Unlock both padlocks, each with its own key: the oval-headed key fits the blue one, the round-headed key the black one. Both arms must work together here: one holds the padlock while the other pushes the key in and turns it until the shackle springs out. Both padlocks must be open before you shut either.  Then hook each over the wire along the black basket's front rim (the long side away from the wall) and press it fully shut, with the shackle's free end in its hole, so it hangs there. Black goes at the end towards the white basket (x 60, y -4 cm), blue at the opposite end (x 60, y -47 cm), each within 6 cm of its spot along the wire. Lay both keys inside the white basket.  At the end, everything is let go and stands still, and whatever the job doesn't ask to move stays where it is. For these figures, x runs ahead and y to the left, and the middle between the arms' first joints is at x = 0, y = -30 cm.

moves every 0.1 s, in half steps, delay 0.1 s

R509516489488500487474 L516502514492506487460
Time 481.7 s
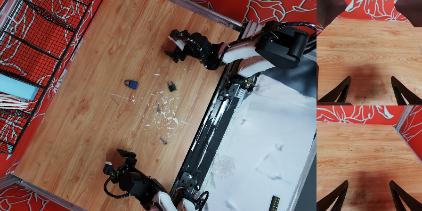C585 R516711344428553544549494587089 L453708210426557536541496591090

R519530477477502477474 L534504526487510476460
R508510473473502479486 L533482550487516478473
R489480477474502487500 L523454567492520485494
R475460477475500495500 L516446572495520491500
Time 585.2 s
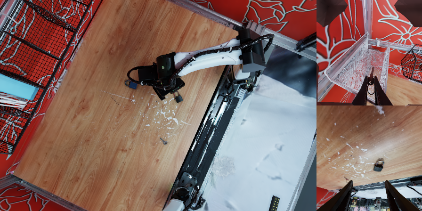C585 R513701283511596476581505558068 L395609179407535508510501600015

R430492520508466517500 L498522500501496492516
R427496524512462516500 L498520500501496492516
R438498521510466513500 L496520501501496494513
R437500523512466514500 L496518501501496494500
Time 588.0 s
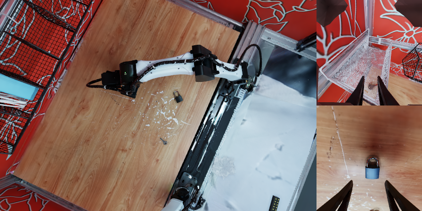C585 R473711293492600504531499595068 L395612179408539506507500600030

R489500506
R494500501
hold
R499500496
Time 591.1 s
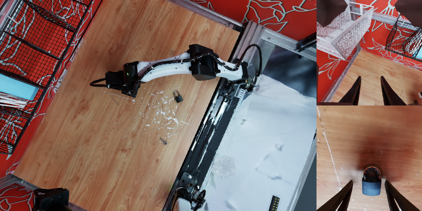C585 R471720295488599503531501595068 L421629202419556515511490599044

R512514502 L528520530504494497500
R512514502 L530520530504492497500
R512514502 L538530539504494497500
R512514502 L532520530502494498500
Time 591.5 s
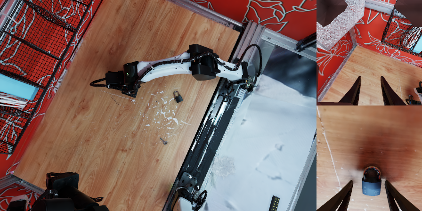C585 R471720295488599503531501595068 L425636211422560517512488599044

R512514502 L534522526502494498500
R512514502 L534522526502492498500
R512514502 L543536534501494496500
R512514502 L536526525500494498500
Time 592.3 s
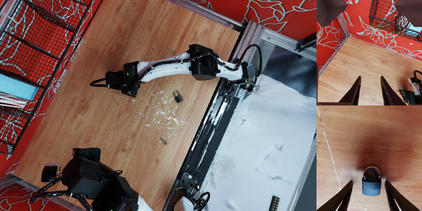C585 R471720295488599503531501595068 L436651226427566519514487598044

R512514502 L540524513500492500500
R512514502 L542526512498492500500
R512514502 L553536517498492500500
R512514502 L542524512498494500500
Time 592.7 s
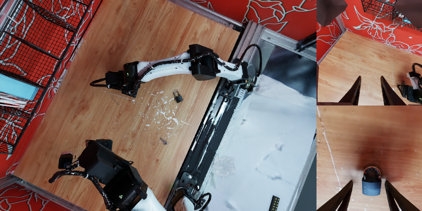C585 R471720295488599503531501595068 L444658231429568520515487598044

R512514502 L543526506496492503500
R512514502 L545528504496492503500
R512514502 L555540505496492503500
R512514502 L543526502496494503500
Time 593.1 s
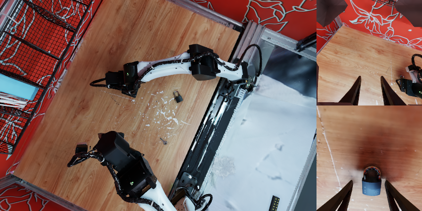C585 R471720295488599503531501595068 L452665236431569520516488598044

R512514502 L542526496496492503500
R512514502 L546526496497492505500
R512514502 L558540494495492505500
R512514502 L546528494495494505500
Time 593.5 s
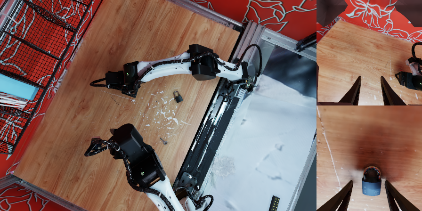C585 R471720295488599503531501595068 L460672240432570520517489598044

R512514502 L543526488495492507500
R512514502 L544526486495492509500
R512514502 L558538482493492507500
R512514502 L544528486493494507500
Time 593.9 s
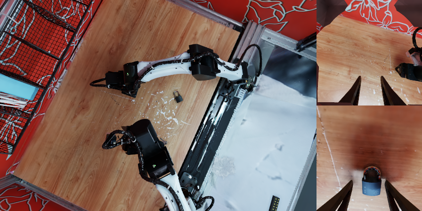C585 R471720295488599503531501595068 L469679241432570521519490598044

R512514500 L541528478495492509500
R512514502 L543530472495494511500
R512514502 L556540468493494511500
R512514502 L543526474493496509500
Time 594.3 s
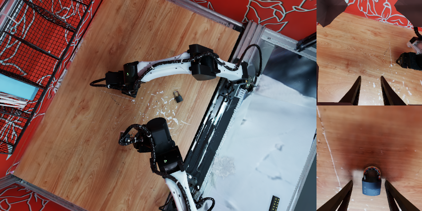C585 R471720295488599503531501595068 L479686241432570521522492597044

R512514502 L538526471493494511500
R512514502 L540528464494496513500
R512514502 L551540457492498515500
R512514502 L556542454492502517500
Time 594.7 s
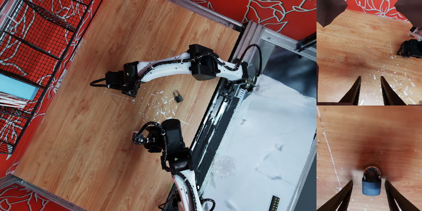C585 R471720295488599503531501595068 L488693240431569523525493597044

R512514502 L549540449495500519500
R512514502 L532526453496496517500
R512514502 L525522450498496518500
R512514502 L519518451498496518500
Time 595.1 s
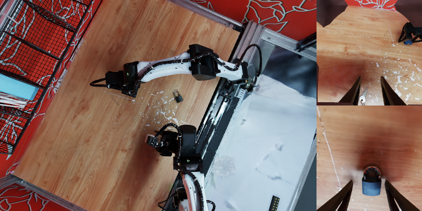C585 R471720295488599503531501595068 L498701235430567526531495595044

R512514502 L519520445497498521500
R512514500 L514516452495498519500
R512514502 L506510459492498517500
R512514502 L503506463492498515500
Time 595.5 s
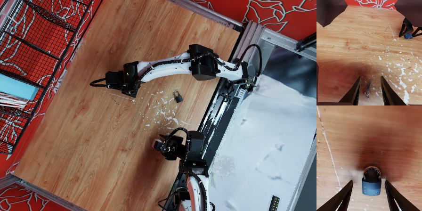C585 R471720295488599503531501595068 L504706231429564529534495594044

R512514502 L499504466490498516500
R512514502 L497504464490498516500
R512514502 L497504464488500516500
R512514502 L495504464488500516500
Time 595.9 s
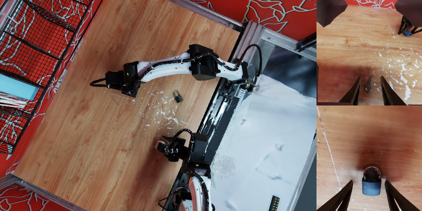C585 R471720295488599503531501595068 L507708229428563531536495593044

R512514502 L495504466488500516500
R512514502 L494500469490498516500
R512514502 L490496471490498516500
R512514502 L486494472488496514500
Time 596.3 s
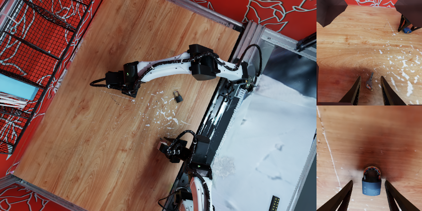C585 R471720295488599503531501595068 L508709228428562532538496592044

R512514502 L484494472488496514500
R512514502 L484494472488496514500
R512514502 L484494472488496514500
R512514500 L486496474487496512500
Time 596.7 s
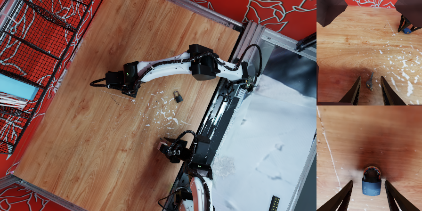C585 R471720295488599503531501595068 L508709228427561532537496593044

R512514500 L489498477489498510500
R512514502 L494500485491498507500
R512514502 L497500490494500503500
R512514502 L499500496
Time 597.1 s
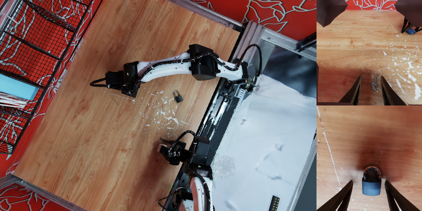C585 R471720295488599503531501595068 L507708225424559528536502593044

R512514500
R512514502
R512514502
R512514502
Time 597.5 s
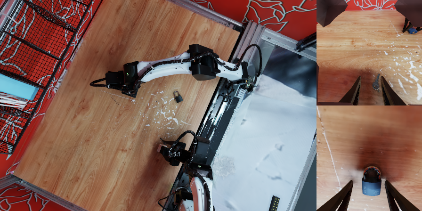C585 R471720295488599503531501595068 L506708224424559527536503593044

R512514502499502494460 L506508503504498497500
R512514502499502496460 L511514507508496497500
R512514502501502494460 L519528507506496497500
R512514502501502494463 L523536509
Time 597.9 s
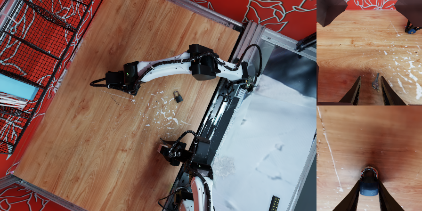C585 R471720294487599503531501595037 L507709224424559528536502593044

R512514502501502494463 L519530507
R512514502501502494463 L515524508506498499500
R512514502501502494490 L512520511506498501500
R512514502501502494490 L509518509
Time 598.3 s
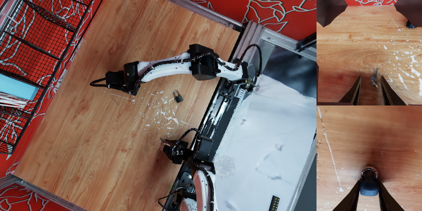C585 R471720294487599503531501595037 L510714225424560527536502593044

R512514502501502494490 L507520505
R512514502501502494490 L503516506
R512514502501502494490 L503516504
R512514502501502494490 L500516500
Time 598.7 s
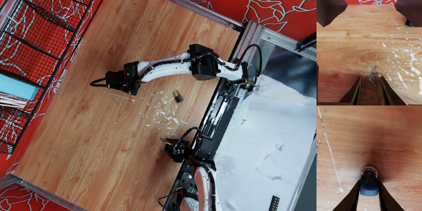C585 R471720294487599503531501595037 L511717226424559528536501593044

R512514502501502494490 L499520496498500502500
R512514502501502494490 L497518494
R512514502501502494490 L497514496
R512514502501502494490 L500508498
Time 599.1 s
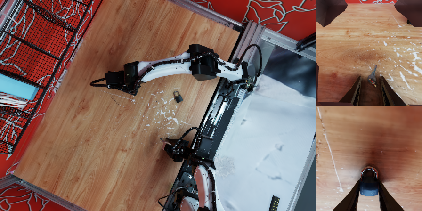C585 R471720294487599503531501595037 L511719226424559528535502593044

R512514502501502494490 L500506500
R512514502501502494490 L500506498
R512514502501502494490 L500506498
R512514502501500494490 L500506498
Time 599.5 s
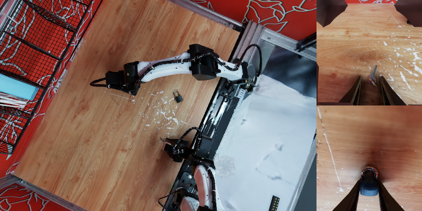C585 R471720294487599503531501595037 L511719226424558528536501593044

R512514502501500494490 L500506498
R512514502501500494490 L501506496
R512514502501500494490 L501506496
R512514502501500494490 L501506496
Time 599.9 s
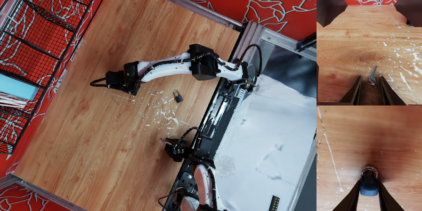C585 R471720294487599503531501595037 L511719226423557528535501594044

R512514502501500494490 L501506496
R512514502501500494490 L501506496
R512514502501502494490 L501506496
R512514502501500494490 L501504496
R512514502501500494490 L501504496
R512514502501500494490 L501504496
R512514502501500494490 L501504496
R512514502501500494490 L501504496
R512514502501500494490 L501504496
R512514502501500494490 L501504496
R512514502501500494490 L501504496
R512514502501500494490 L501504496
R512514502501500494490 L501504496
R512514502501500494490 L501504496
R516506502501502492490 L501504496498500498460
R520500501501502490490 L499504496498500498460
R504476499500508500490 L500504498498500498477
